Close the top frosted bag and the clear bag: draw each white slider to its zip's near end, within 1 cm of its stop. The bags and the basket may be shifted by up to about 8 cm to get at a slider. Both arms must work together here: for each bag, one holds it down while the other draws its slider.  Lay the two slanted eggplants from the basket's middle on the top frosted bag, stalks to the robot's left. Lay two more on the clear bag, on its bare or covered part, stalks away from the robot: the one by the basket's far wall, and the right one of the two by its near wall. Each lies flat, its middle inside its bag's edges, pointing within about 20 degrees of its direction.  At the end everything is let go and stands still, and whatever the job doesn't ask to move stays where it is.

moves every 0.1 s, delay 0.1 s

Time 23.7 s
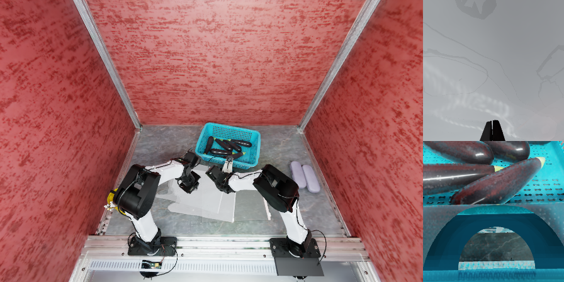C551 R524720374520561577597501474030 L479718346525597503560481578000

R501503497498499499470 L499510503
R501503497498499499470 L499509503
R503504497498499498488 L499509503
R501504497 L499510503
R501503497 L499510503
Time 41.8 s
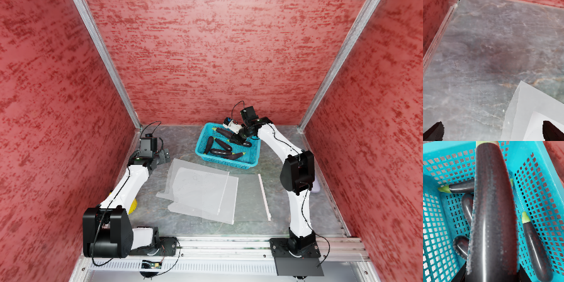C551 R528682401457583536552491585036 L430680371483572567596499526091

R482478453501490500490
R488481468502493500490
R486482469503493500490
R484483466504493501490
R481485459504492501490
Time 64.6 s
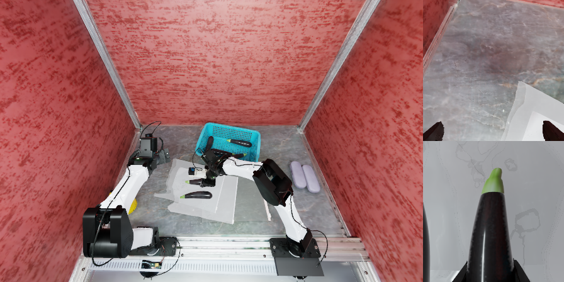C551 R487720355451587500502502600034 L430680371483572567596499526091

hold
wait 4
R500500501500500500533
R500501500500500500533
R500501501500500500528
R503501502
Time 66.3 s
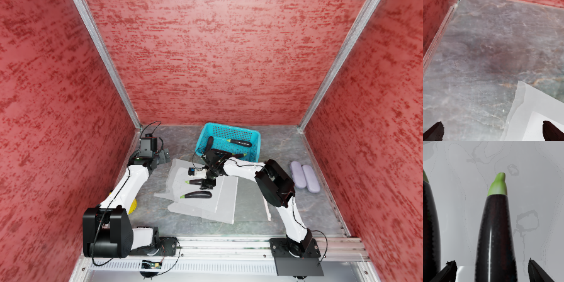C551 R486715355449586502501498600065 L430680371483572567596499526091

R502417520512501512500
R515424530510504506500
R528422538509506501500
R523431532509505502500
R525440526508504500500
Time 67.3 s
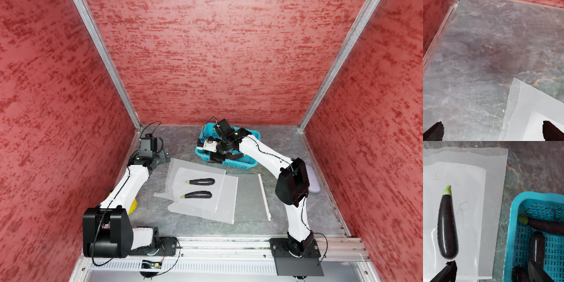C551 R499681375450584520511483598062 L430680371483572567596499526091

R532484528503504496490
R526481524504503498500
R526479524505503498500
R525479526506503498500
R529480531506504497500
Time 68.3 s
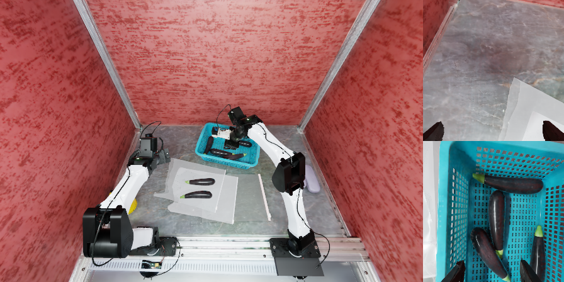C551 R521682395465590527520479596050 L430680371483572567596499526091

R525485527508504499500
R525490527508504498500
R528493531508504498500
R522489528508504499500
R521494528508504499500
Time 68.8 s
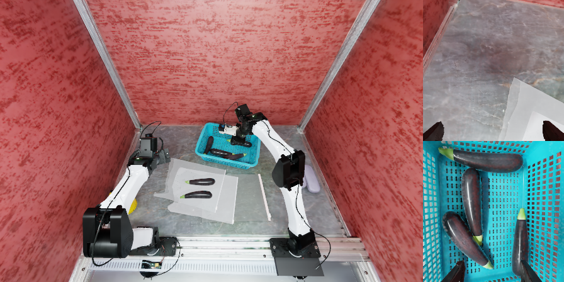C551 R532686404472591532524475594050 L430680371483572567596499526091

R519498527508504498500
R520504530509504497500
R516500526508504498500
R518501528508504498500
R518501528507503498500
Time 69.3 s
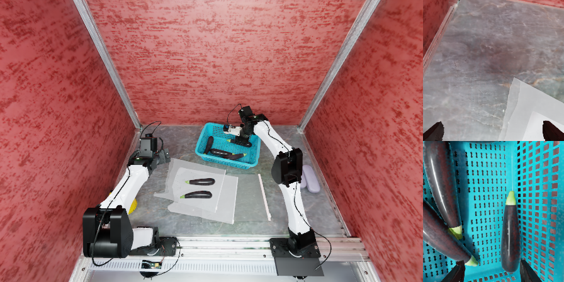C551 R540694411480592533527472592050 L430680371483572567596499526091

R517501529507503498500
R516499527506503499500
R512492520506502500500
R509487517506501501500
R508486514506500502500
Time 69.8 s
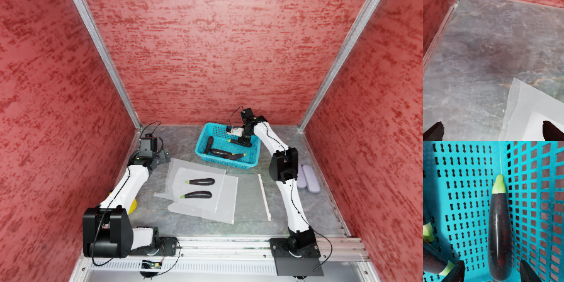C551 R546703418485593534529471591050 L430680371483572567596499526091

R507486515506500502500
R507488514505500502500
R506488514506500502500
R505487513505500502500
R505486512505500503500
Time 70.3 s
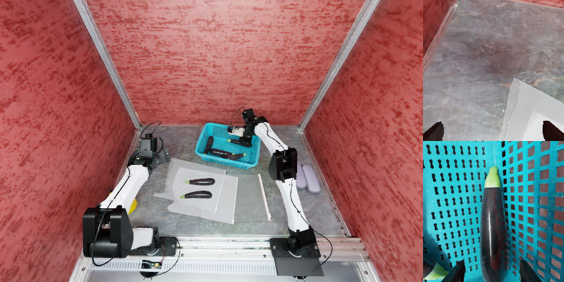C551 R548706420486593534529471591050 L430680371483572567596499526091

R505487513505500503500
R505486510505500503500
R502482509505500503500
R500480509506500503500
R499480508506500503500
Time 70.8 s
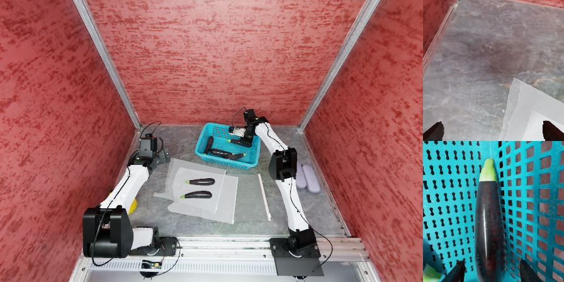C551 R550708422487593534529471591050 L430680371483572567596499526091

R499480508506500503500
R499480508505500503500
R499481507505499503500
R499481506504499503500
R499486503503499502500
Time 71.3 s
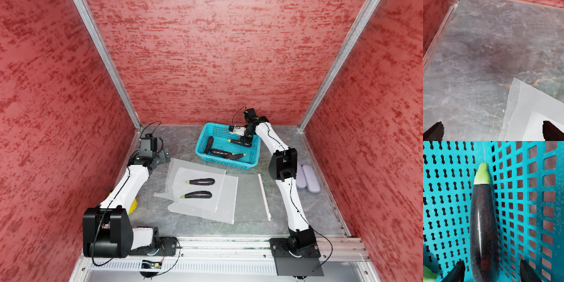C551 R550707423486592536530469590050 L430680371483572567596499526091

R498487502
R498491500
R498491500
R498492500
R499493500
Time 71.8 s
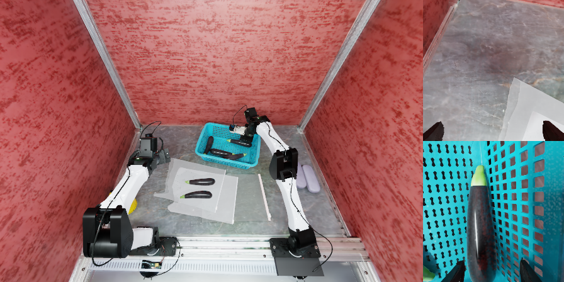C551 R550705424484592537530468590050 L430680371483572567596499526091

R499495500
hold
R499502499
R499504499
R500504499
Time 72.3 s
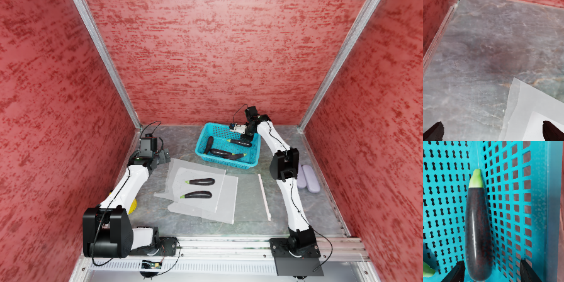C551 R550703424484591539530467590050 L430680371483572567596499526091

R500504499
R500503499
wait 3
R501510498498501499500
R502519497496501499500
R502529495494501498500
R503534496493501498500
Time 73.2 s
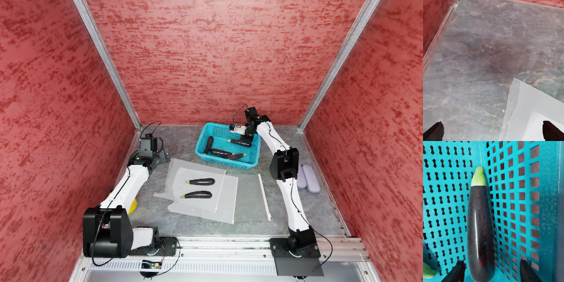C551 R550704423484591537530468590050 L430680371483572567596499526091

R502539495492501498500
R503544494491501497500
R502540494492501498500
R503535495493501498500
R503531495494501498500
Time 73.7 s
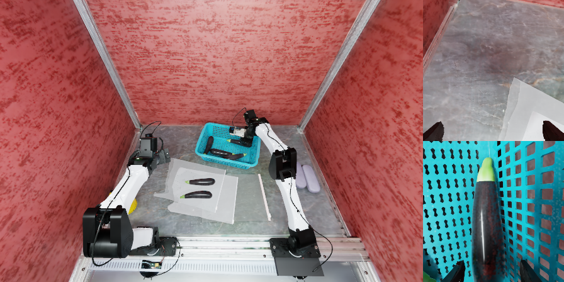C551 R550710423485593534529472591050 L430680371483572567596499526091

R502532495494501498500
R502535495493501498500
R503537494492501498500
R503537494492501498500
R502531495494501498500
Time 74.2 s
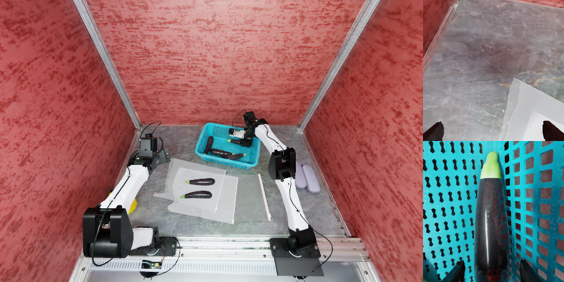C551 R550714422486594531529474592050 L430680371483572567596499526091

R502523496495501498500
R502519497496501498500
R502519497496501498500
R502520496496501498500
R503520496496501498500
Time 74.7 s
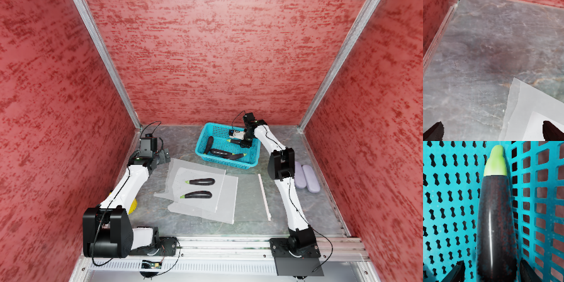C551 R551716422486594530529475592050 L430680371483572567596499526091

R503520496495501498500
R503519496496501498500
R502514497497501499500
R502506498
R502505498
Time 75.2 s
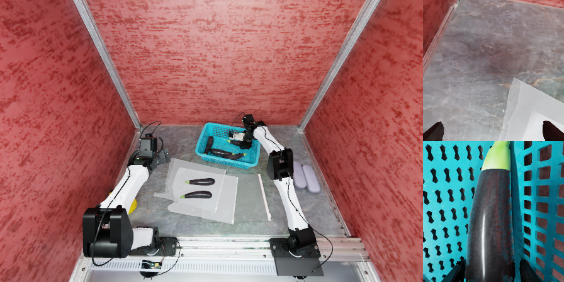C551 R551720421487595528529477593049 L430680371483572567596499526091

R502505498
R502505498
R502506498
R502505498
R502505498
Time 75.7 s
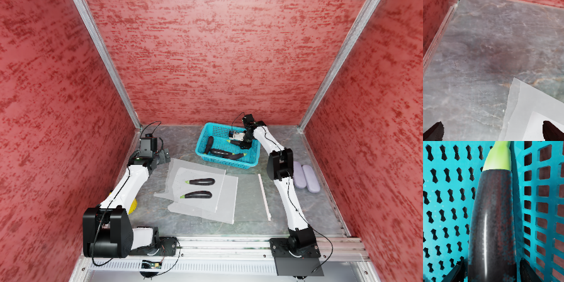C551 R551720421487595528529477593049 L430680371483572567596499526091

R502505498
R501506497
R501505497
R502506497498501499460
R502506498498501499460
R501504498499501499463
R501504498499501499464
R502504498499501499464
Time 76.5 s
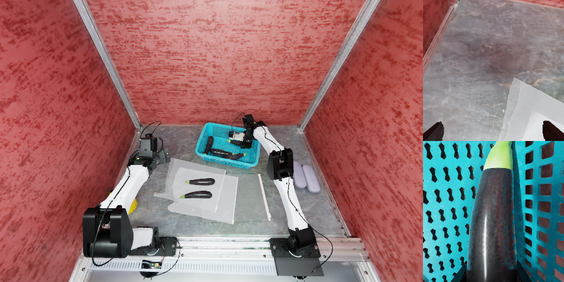C551 R551720421487595528530477593036 L430680371483572567596499526091

R501504498499500500465
R500490500501500500490
R500476501504500501490
R499453504509500502490
R499430506513500503490
R497408505516501505490
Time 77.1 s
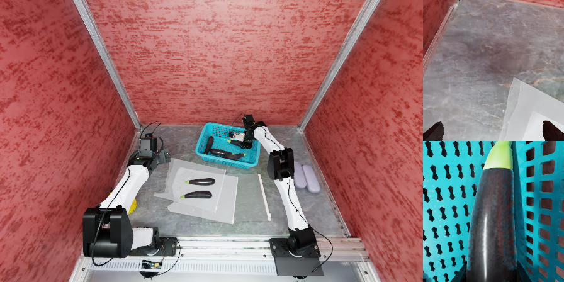C551 R551719420488595528530477593036 L430680371483572567596499526091

R496414507516501505490
R495409501516502505490
R493414487510508506490
R492415473505514507490
R492430476503512506490
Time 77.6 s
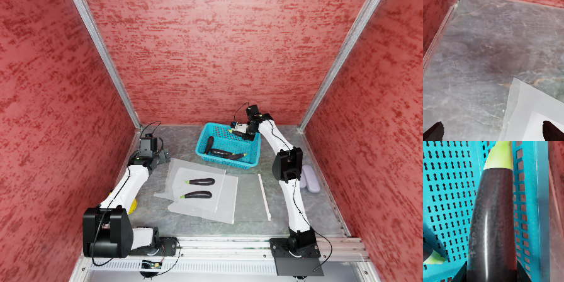C551 R551696420486591539536467588036 L430680371483572567596499526091

R492439471503512506490
R494447467503513506490
R495451460502515507490
R494452472505512506490
R492457472507512507490
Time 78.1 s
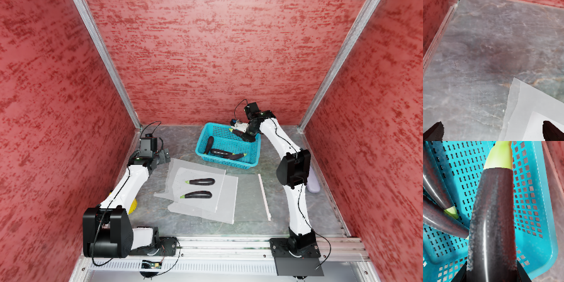C551 R548684407490592537550473582036 L430680371483572567596499526091

R493466468506512507490
R493473459504514507490
R492469473507511507490
R490466476509512508490
R491468474509513509490
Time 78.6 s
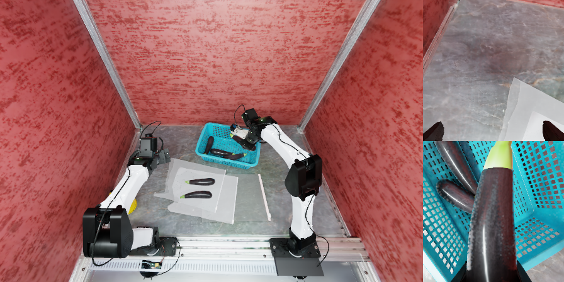C551 R546682391492594534561477576036 L430680371483572567596499526091

R491472465507515508490
R491471474508512508490
R490470475508512508490
R492473473507514509490
R493476464506515508490
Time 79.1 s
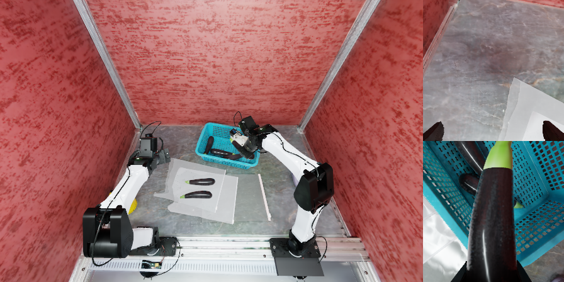C551 R543680377494593535572480567036 L430680371483572567596499526091

R494475472506512508490
R493475472506513508490
R494477470506514508490
R495480461504516508490
R495479468504512507490
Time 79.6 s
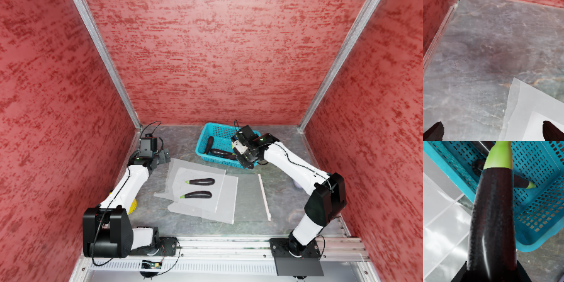C551 R541679362495593535582484555036 L430680371483572567596499526091

R496479469504513507490
R497481467504515507490
R498484459502516507490
R498483466503513507490
R499488468503515507490
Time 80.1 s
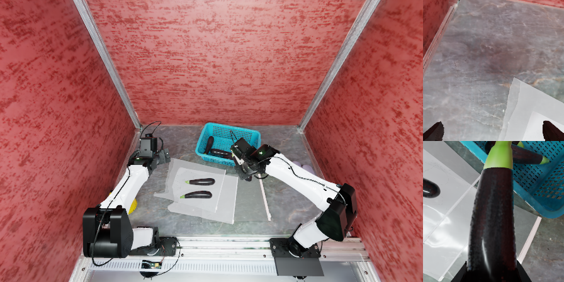C551 R537678347496594535589488544036 L430680371483572567596499526091

R500496468502516507490
R499501462501518507490
R499497473502514507490
R501504487503515508490
R503515497504516508490
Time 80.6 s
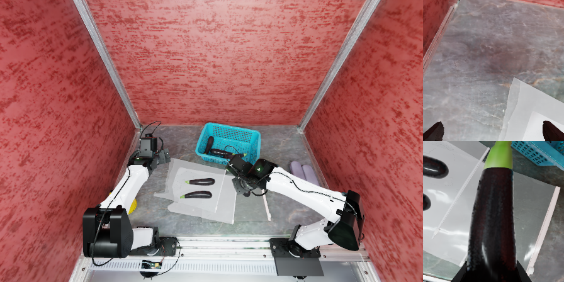C551 R535682333498595532595492531036 L430680371483572567596499526091

R502526499503516508490
R497516503504512509490
R492515507506512511490
R489519508506512511490
R492529506504514511490
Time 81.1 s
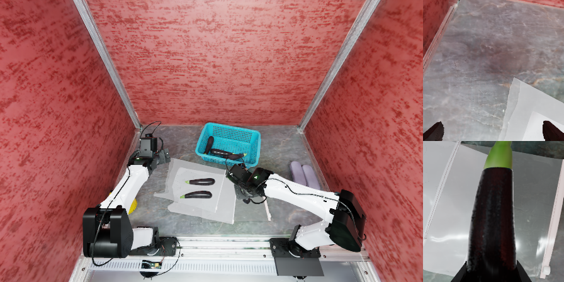C551 R538695330501595530599494514036 L430680371483572567596499526091

R491520507504511509490
R491520507502508506490
R491518507501505503490
R494521504499504500490
R497519502498503499490
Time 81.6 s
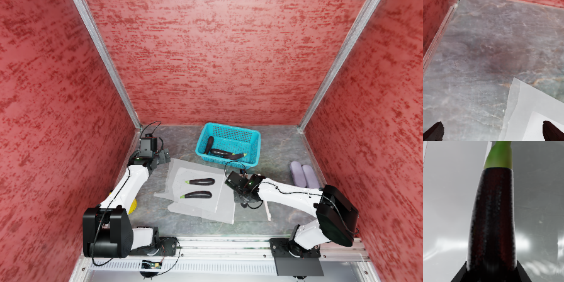C551 R539709330504596528600495503036 L430680371483572567596499526091

R495509503
R495506502500501501490
R496504502500501501490
R497505501499500500490
R498504501499500500490
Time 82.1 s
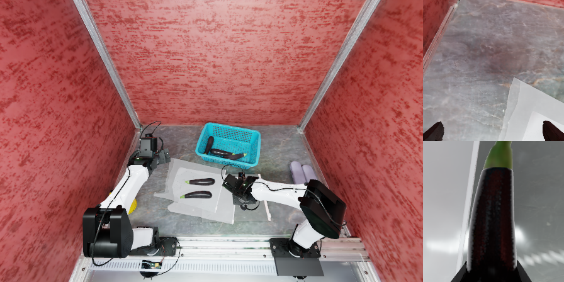C551 R539716329510597524599490501036 L430680371483572567596499526091

R498503501499500500490
R498503501499500500490
R498502501499500500490
R497501501500500500490
R496498502
